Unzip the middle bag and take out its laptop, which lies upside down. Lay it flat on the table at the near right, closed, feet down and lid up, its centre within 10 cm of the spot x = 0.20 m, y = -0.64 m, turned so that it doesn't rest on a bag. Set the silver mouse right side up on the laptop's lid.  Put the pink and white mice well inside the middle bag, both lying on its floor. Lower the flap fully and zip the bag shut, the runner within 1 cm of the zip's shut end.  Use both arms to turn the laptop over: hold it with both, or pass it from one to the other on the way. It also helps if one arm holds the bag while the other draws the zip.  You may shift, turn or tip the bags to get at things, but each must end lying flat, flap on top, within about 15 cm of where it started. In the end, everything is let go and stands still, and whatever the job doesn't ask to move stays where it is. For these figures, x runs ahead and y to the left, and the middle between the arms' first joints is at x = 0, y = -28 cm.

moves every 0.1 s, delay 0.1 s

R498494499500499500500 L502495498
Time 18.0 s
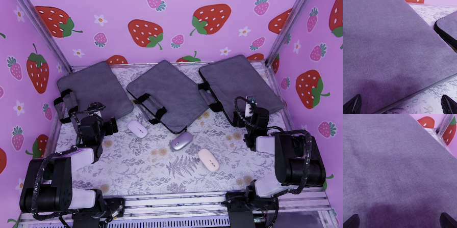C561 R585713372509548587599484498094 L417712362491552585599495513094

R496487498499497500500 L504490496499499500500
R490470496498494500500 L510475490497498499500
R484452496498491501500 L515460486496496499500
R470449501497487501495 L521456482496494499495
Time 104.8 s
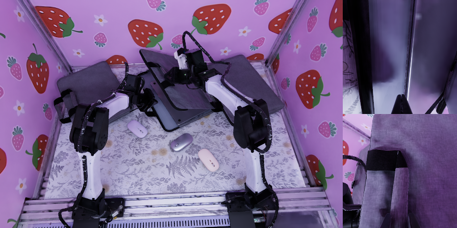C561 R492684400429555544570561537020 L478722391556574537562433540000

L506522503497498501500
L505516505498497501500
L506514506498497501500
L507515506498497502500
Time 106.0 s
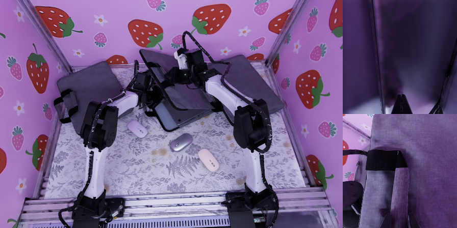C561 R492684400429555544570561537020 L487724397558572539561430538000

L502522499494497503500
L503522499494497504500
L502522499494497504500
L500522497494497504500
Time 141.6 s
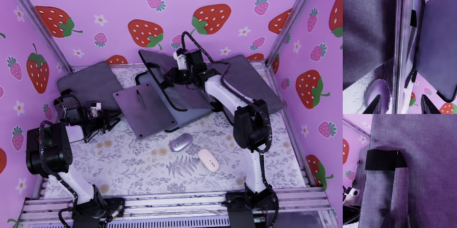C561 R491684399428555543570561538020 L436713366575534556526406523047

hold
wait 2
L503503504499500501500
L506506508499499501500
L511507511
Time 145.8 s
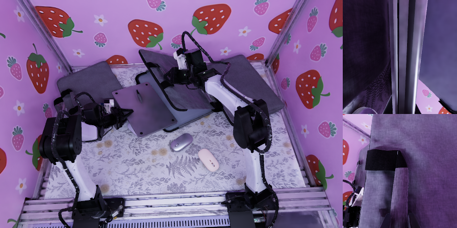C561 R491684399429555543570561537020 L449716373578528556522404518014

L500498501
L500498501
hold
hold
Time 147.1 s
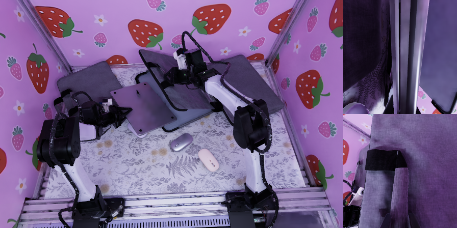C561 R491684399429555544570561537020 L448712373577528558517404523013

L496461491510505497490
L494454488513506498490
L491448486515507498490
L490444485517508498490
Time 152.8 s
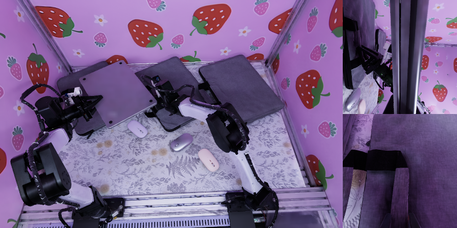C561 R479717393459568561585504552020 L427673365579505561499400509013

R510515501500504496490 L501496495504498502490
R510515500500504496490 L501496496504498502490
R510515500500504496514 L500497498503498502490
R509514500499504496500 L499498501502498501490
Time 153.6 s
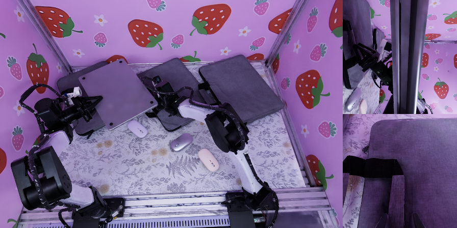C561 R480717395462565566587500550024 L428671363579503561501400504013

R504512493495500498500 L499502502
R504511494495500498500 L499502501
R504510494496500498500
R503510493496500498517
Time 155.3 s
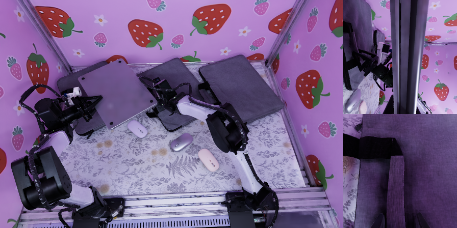C561 R484719390470577556587498549037 L428672363578503562501400505013

R489445512511499509500
R488446513512499509500
R487446514513499510500
R487445515513499510500
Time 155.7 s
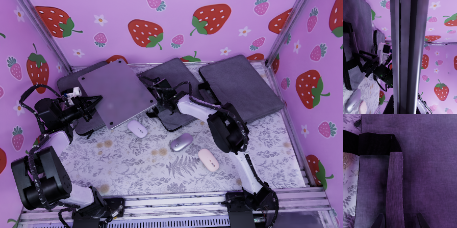C561 R485718389471578555587497549037 L428672363578503562501400505013

R488448515512499510500
R489459513511499508500
R493478508507499505500
R497497503
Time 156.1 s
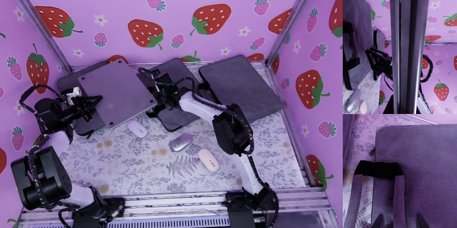C561 R481704393464569563587500549037 L428672363578503562501400505013

R500509500
R501511498
R501511498
R501511498
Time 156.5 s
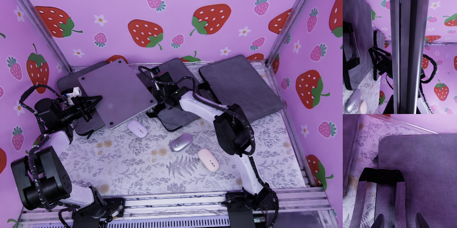C561 R481702394463567564587501549037 L428672363578503562501400505013

R502511498
R502511498
R502511498
R501510498
R501508499
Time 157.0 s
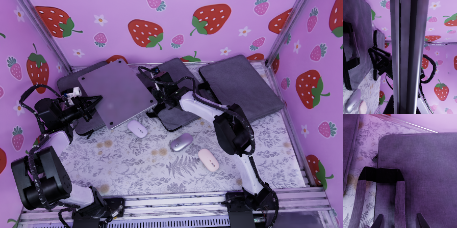C561 R481703394463568564587500550037 L428672363578503562501400505013

R500507499
R501506499
R500505499
R501502500
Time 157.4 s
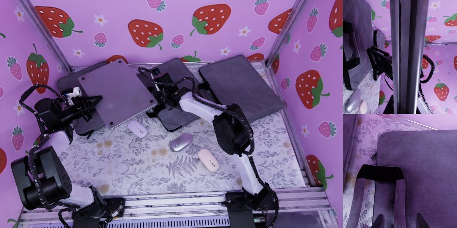C561 R481705393464568563587500550037 L428672363578503562501400505013

hold
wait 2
R503496499 L500500501504500503490
R506494498501498500500 L500499501507500505490
R515485495503495499505 L499497502516499511490
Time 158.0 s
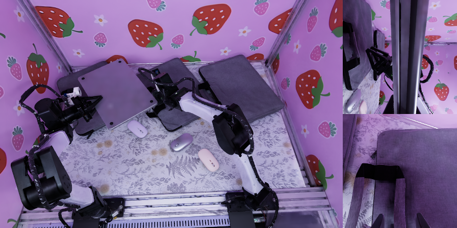C561 R481706393464569563587500550037 L428672363578503562501400504013

R523474492505492498505 L498496502523499516490
R534452491509489499507 L499494503530499520490
R538431493513487501505 L499492503534498522490
R539423492515485501507 L500491503536498524490
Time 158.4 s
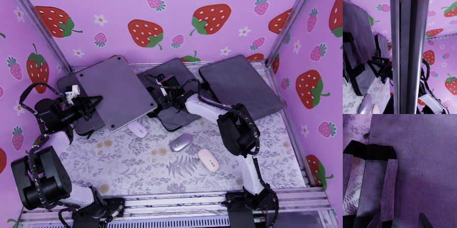C561 R491708389464573559583496556044 L428671363578503562513402487013

R538427490515483500505 L502490502537498524490
R537437486514482498507 L505489502536499525490
R538445482512481497505 L507488500536499525490
R536449477512480496506 L510487499536499525490
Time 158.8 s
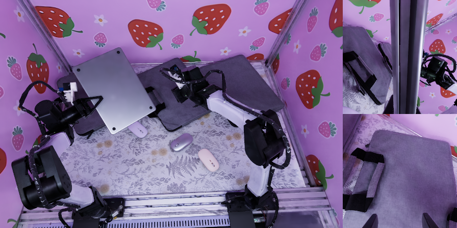C561 R505689388457565562575488565053 L428671363578501562533415460013

R533450471511479495500 L514486496537500525490
R527452463512477494500 L516484494537500524490
R522454457512475494500 L517481493537500524490
R517458449512474493500 L518480493536500523490
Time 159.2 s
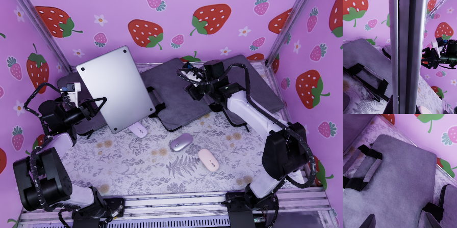C561 R517676383449560561563478575057 L432670362580501560547437438013

R513461444512473492500 L519481492535500522490
R509463439513472492500 L527484488536500521490
R508465436513471492500 L535487485537501521490
R508467434513471492500 L543488482539502521490
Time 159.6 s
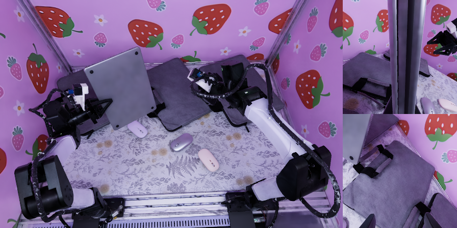C561 R523664370439556555541463583057 L440667359583500556553468421013

R509469434512472491500 L547484481542502521490
R509470433512472491500 L547481481544501521490
R509471432512472491500 L546480482545500520490
R509467432512471492500 L545482483544499517490
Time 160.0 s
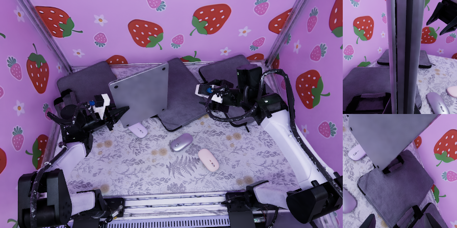C561 R527655354431555546516449585057 L457667351589500546546505411013

R509462431513471493500 L544487484541498514490
R509463432513472493500 L543492485538497512490
R508468432512473493500 L543490486538496510490
R506476439509476494500 L540485488539496508490
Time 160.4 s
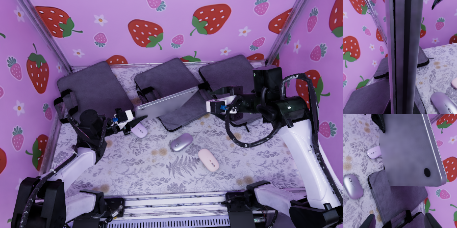C561 R531645339425555536491437577057 L475669343593501537534538414013

R505481446506479495500 L538480490539495506490
R500489458503484497500 L527479496534495503490
R496495467502488498500 L518481502528494501490
R490502477500492500500 L507486507519493500490
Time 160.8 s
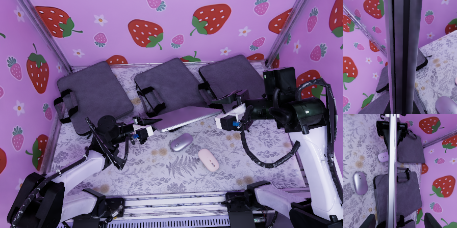C561 R532639329422557528474431568057 L489670336595503531523561424013

R486504483500495501500 L500488510513492499490
R486506489 L498488509509493499490
R489504495 L498489508507494498490
R495499498 L499490506505496499490
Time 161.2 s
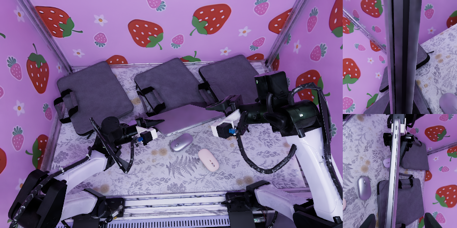C561 R528642325421557522469432566057 L490673337594505534523565428013

R498496497 L499492505505496499490
R501495495 L499490505505497498490
R501496493 L500487505506497497490
R501497492 L500484505507497497490
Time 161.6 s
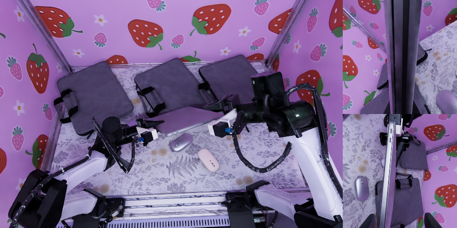C561 R527643327421557523470431566057 L489675337594507534522564426013

R501497492 L500483505508497497490
R501497492 L500482505508497497490
R501498495 L500481505508497496490
R501500497 L500481504508497496490
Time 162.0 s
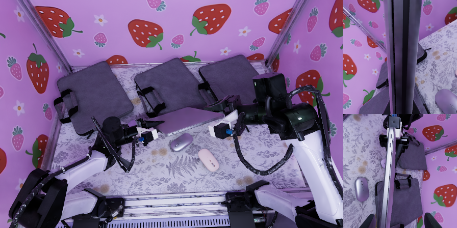C561 R527642325421556524471430566057 L489675337593508535522563426013

R501502499 L500482504508497496490
R500502499 L500483503507498497490
R500502499 L500486501506499497490
L500489500504500498490
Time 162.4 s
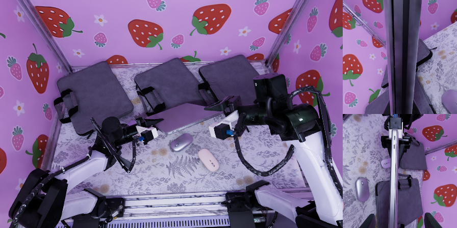C561 R527641325421556524471431566057 L489673339592505538526566429013

L501491499503501499490
L500494499
L500495499
L501496499
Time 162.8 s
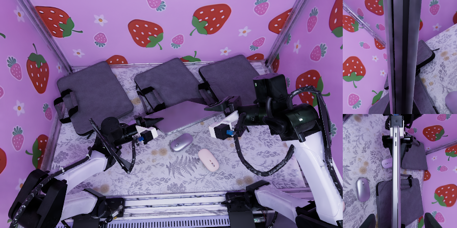C561 R527642325421556524471431566057 L489672339592503538526567431013

L501498500
hold
hold
hold
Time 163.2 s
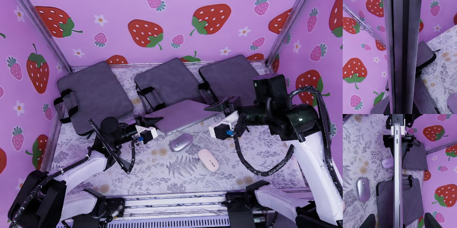C561 R527642325421556524471431566057 L489670339593502538526568432013

L500502500
L500503500
L500503500
L500503501
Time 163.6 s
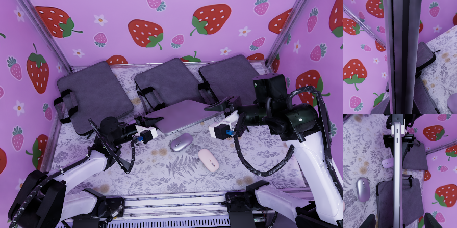C561 R527642325421556524471431566057 L489670339593502537526568432013

L500502501
L500502501
hold
hold
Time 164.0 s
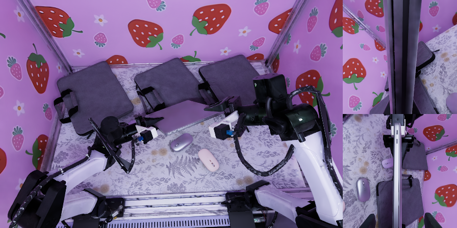C561 R527642325421556524471431566057 L489671339593503537526568431013

hold
R497502502501501500500
R493504505502502500500
R486510507502503500500
R481511510502503501500
R478511512503504502500
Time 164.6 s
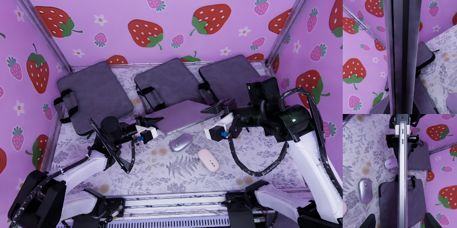C561 R524646324422558522469433568057 L489671339593503537526568431013

R478510515504504502500
R483504514504504503500
R489497512505503504500
R494493509504502503500
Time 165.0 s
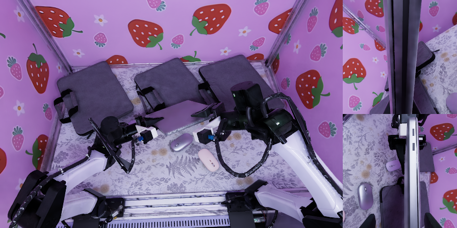C561 R518652325422559522469434568057 L489671339593503537526568431013

R496494505503501503500
R497494503502500502479
R498495503502500502478
R498495503502500502487
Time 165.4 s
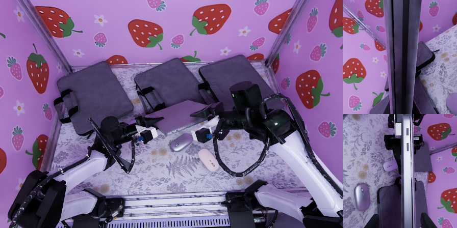C561 R517652326422558524471432568042 L489671339593503537526568431013

R498495503
R498495503
R499496502
R499497502501500501482
